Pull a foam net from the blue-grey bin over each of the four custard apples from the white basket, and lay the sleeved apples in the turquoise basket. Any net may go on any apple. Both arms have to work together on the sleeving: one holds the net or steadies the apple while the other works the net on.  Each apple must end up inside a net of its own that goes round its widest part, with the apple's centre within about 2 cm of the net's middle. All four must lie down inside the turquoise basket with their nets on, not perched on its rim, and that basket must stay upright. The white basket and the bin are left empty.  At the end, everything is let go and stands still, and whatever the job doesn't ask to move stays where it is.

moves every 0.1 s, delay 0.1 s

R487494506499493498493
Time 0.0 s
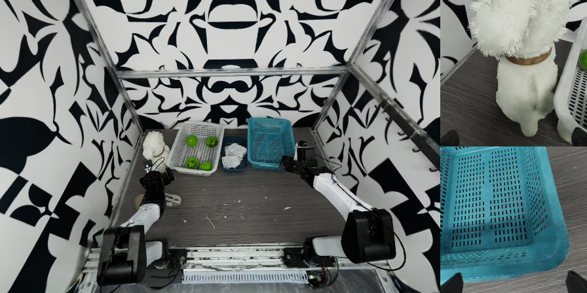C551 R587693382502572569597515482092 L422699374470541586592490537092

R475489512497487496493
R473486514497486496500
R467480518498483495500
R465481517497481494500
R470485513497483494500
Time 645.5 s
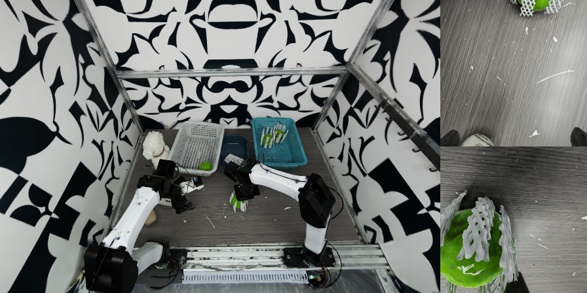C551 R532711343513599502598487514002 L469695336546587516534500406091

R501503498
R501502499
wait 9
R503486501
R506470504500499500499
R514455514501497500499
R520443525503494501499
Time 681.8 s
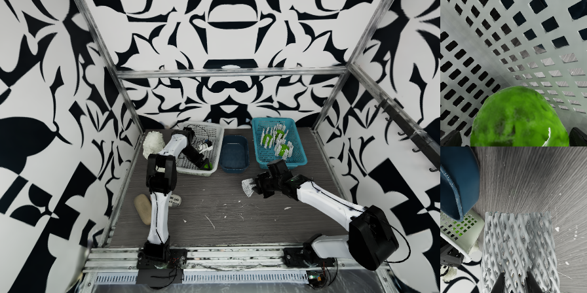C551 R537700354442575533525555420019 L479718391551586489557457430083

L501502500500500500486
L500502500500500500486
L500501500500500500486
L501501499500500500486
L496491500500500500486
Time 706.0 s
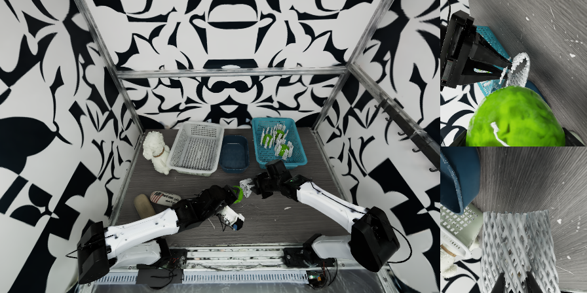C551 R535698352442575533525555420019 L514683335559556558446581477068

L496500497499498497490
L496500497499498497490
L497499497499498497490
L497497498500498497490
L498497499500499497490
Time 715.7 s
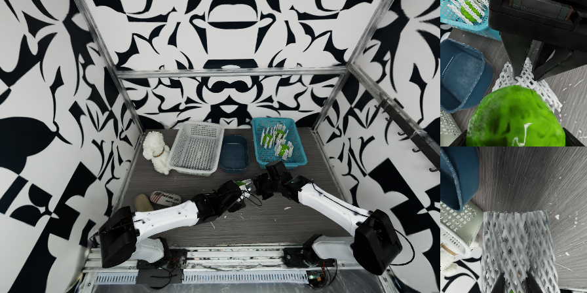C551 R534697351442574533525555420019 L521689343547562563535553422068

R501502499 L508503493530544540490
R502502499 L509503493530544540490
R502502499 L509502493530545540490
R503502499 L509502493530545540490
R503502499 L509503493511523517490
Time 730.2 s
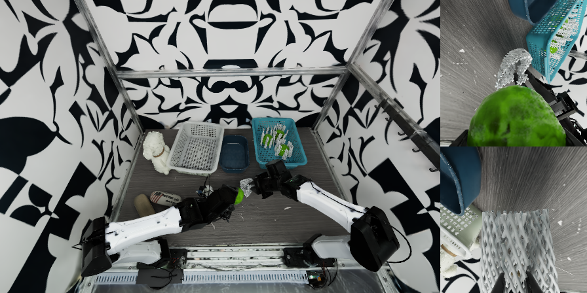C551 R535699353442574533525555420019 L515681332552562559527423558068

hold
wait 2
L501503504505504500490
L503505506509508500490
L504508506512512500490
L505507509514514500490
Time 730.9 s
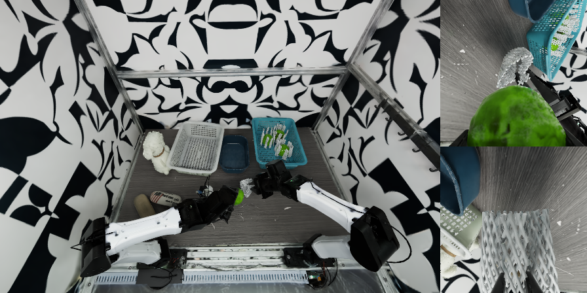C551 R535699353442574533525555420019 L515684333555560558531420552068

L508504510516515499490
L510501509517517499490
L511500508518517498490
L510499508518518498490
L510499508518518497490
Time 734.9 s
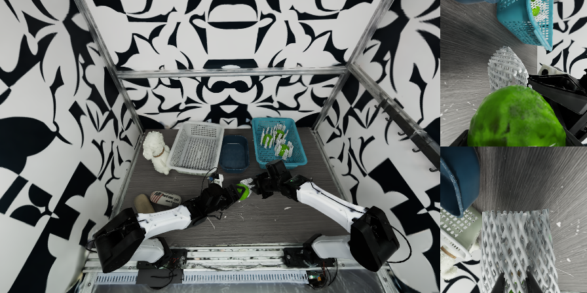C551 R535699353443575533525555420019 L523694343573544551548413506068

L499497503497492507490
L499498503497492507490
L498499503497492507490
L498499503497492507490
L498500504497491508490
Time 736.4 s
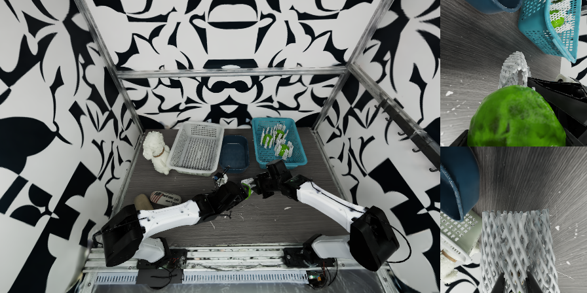C551 R536699353444576534524554419019 L525693343557560556562424519068

R496497498 L495503503499495504490
R496497498 L495504503499495504490
R496497498 L495504503499495504490
R497497499 L495504503500496503490
R497497499 L494504503500497502490
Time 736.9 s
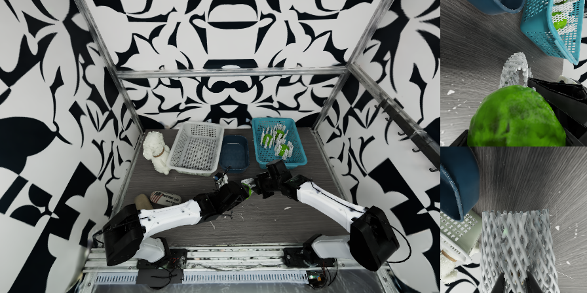C551 R536699353444576534524554419019 L525693342554562557563425521068

R497497499 L494504503500498502490
R497497499 L495504503500498502490
R497497499 L495504503
R497497499 L495504503
R497497498 L495504503
R497498498 L495504502
R497498498 L495504503
R497498498 L495504503
R497498499 L495504503
R498498499 L495504503
R498498499 L495504502
R498498499 L495504502
R498498499 L495504503
R498498499 L495504502
R498498499 L491499497
R498498499 L487494493
R498498499 L482490489506504503490
L479488486511509504490
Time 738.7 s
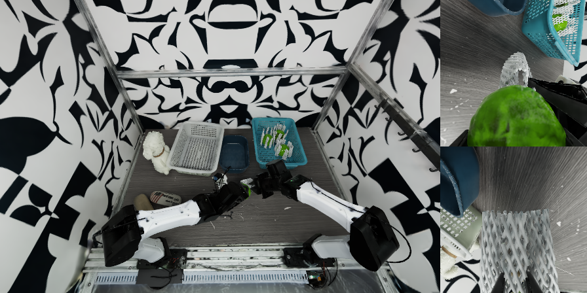C551 R533698351438573530525555420019 L522691341553562558564426520068

R514509507501503493490 L480488486516515505490
R528519515501506488490 L486485486519520504490
R539523512500509479490 L493483487520523503490
R546525505499512472490 L499479488521526500490
R549524497498513466490 L506484489522529499490
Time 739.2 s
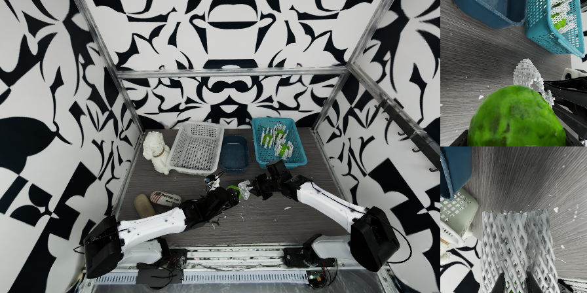C551 R535699348440576525532551420019 L512691339555557561574433496068

R552522493498514462490 L511490490522530499490
R553519489499514461490 L515495490523531499490
R557518489499514459490 L518494491523532498490
R560518488499515458490 L519492492524533496490
R561517489499516458490 L520491492525533496490
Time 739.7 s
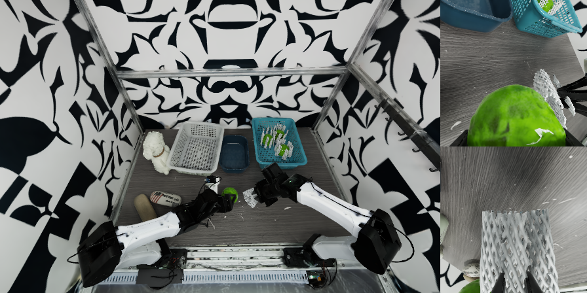C551 R540701340463590521545537419019 L510698340564552557575442469068

R561516489500515457490 L521492490526534496490
R562516489500515457490 L521490489526534495490
R559519493501514456490 L520489489527534495490
R557521496502514456490 L520488488528534495490
R551525503503513456490 L520487487528535495490
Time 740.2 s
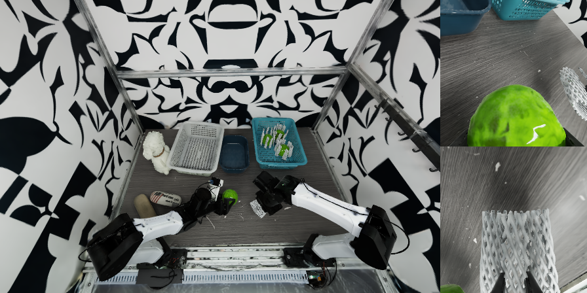C551 R548705330494599515550516415019 L511706341574547547567455440068

R547526509504512456490 L519487486528535494490
R542518514506510464490 L517481486524529493490
R538507516509508472490 L516482484524529493490
R536497516511506479490 L515483484525530494490
R534495516510504481490 L513489486525530495490
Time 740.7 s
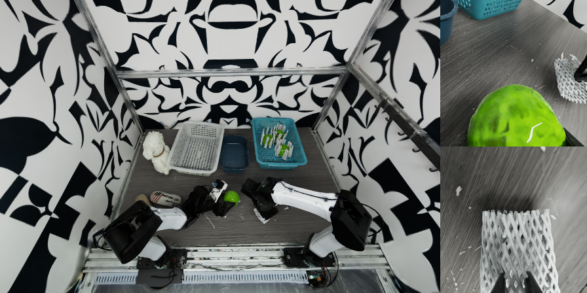C551 R552713329517598510548501412019 L513710342583542537551470419068

R533496515509504482490 L512490485524529495490
R533496515509503482490 L514485485523528494490
R530496515509503483490 L514479485520524492490
R525496514508502485490 L514477487519522492490
R520496514508501488490 L513478489518522492490
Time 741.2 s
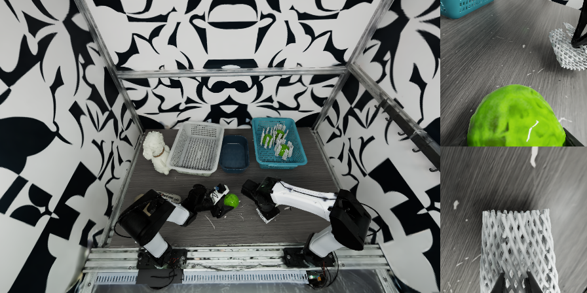C551 R556713329527596511545498411019 L513716341587541526534485407068

R515495513508500491490 L512481490518522493490
R510495512507499494490 L512483490518522493490
R506496509506499496490 L512481488515519493490
R504498507504499497490 L511478488513517492490
R502499504502499499490 L510476488511514491490
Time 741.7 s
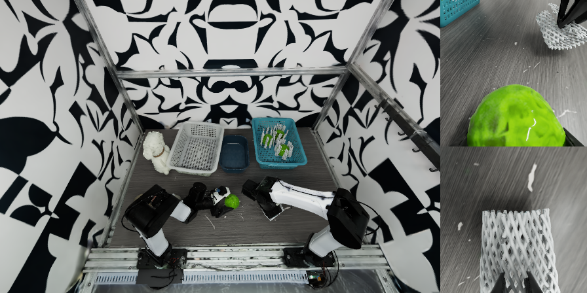C551 R559712332533593517545500411019 L514717341589540520525494403068

R500499502 L510476489509513491490
L510477490508512492490
L509478490507511492490
L508480491506510493490
L506483491504508494490
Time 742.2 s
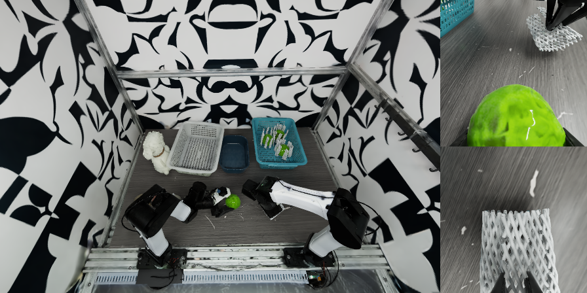C551 R560712332533593517545501411019 L515715340591537517520498402068

L505487492503506495490
L503490494502504497490
L502495496500503498490
L501499497
L500502499
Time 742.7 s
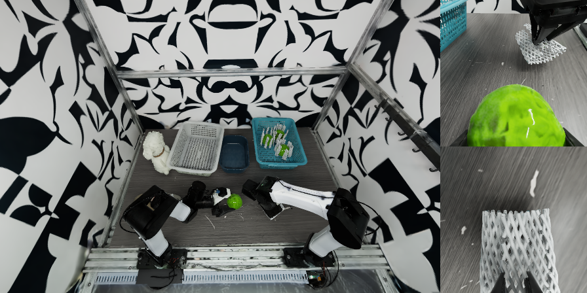C551 R560712332533593517545500411019 L516711338594531513513500401068

L500503500
L500503501
L499503501
L499503501
L499503500
L499503501
L499503501
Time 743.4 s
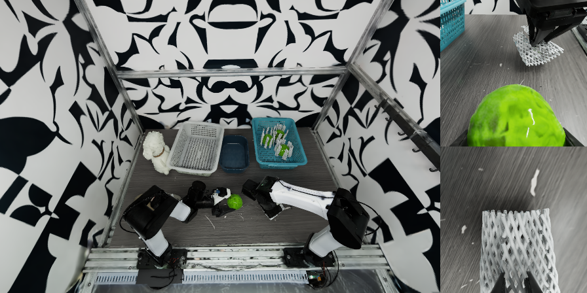C551 R559712332533593517545500411019 L516711338594531513513500401068

L499503500
R500506500 L499503500
R500511500 L499503500
R501515500 L499503500
R503515498 L499503500
R505516496499500497490 L499502500
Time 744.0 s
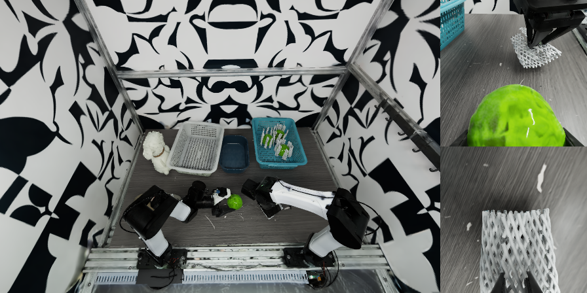C551 R558713333530593519545504411019 L516711338594532512513499401068

R505517496498500497490
R506519495498500496490
R506519495498500496490
R506519495498500496490
R506516495498500497490
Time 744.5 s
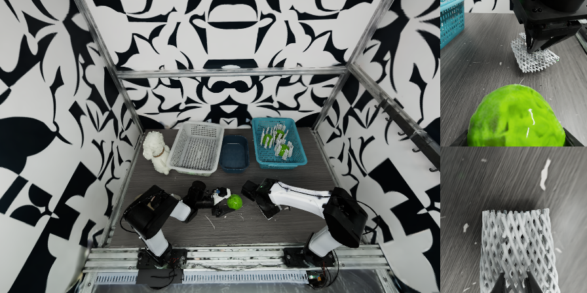C551 R558717334530593519545504411019 L516711338594532512513499401068

R506513495498500497490
R506511495498500496490
R506509495498500496490
R507509494498500496490
R506507495498500497490
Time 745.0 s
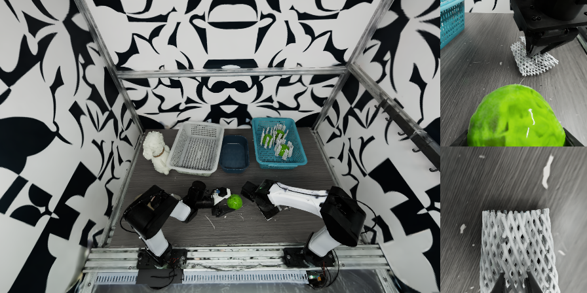C551 R558719333531593518545503411019 L516711338594532513514499401068

R504504497
R502502500
hold
hold
R501500500500500499514
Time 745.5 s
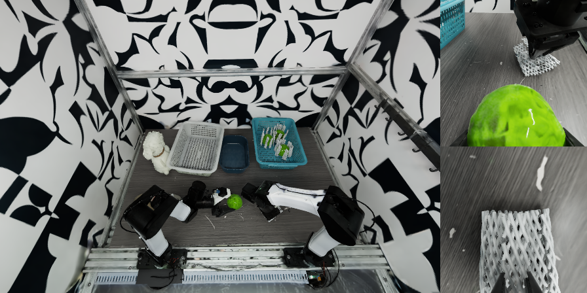C551 R559720332532593517545501411020 L516711338594532513514499401068

R501500500500500499509
R501500500500500499506
hold
hold
hold
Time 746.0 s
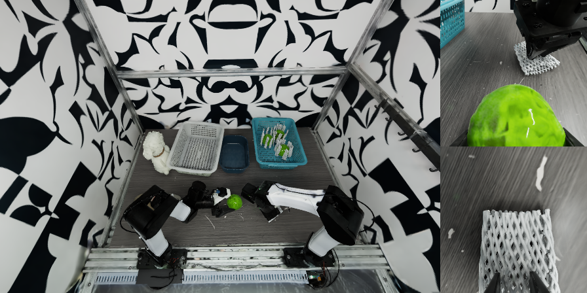C551 R559720332533593517545501411028 L516711338594532513514499401068

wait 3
R500489500
R500480499
R500470501501497503500
R500462503502495506500
R503466504502489511500
R506474506501483514500
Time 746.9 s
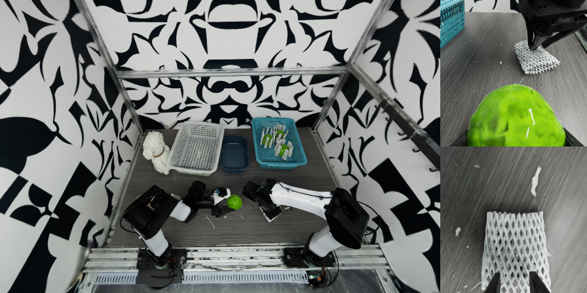C551 R561711333528594521549504413028 L516711338594532513514499401068

R507484505499479516500
R506492503498476517500
R501495505498474519500
R497494507500472521500
R495493509501471522500
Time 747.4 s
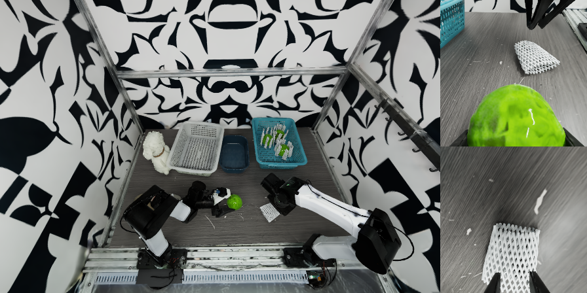C551 R568708334510597521562511423028 L516711338594532513514499401068

R493492509502470522500
R492491509503469523500
R491490509504468523500
R491489509505468524500
R490488510506468524500
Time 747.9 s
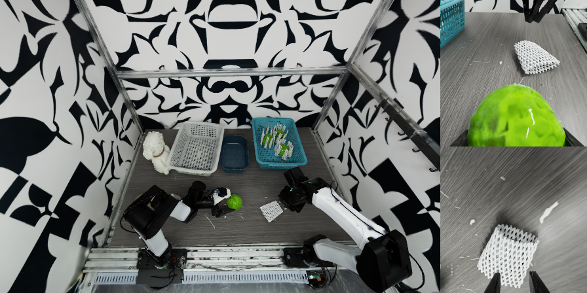C551 R574707336481597517576526441028 L516711338594532513514499401068

R491487510507468524500
R491486509507468524500
R492484510508468525500
R492480513510469525500
R492481513511469525500
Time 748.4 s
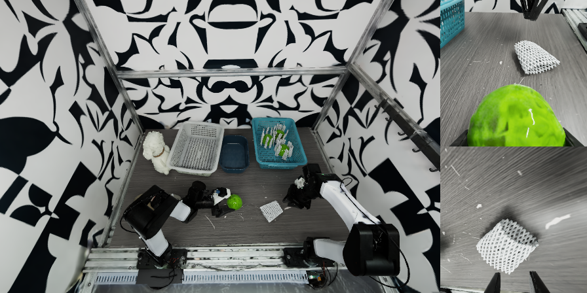C551 R577707338455589505582543462028 L516711338594532513514499401068

R492483511511470525500
R492488509510471525500
R492492508510473526500
R492495508511474526500
R492496508511475526500
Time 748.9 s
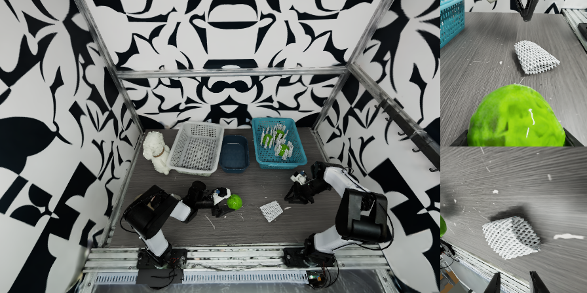C551 R578710339435575487576563485028 L516711338594532513514499401068

R493496509511477525500
R494496509511478525500
R495496508511479525500
R496496507512480525500
R496498506513481525500
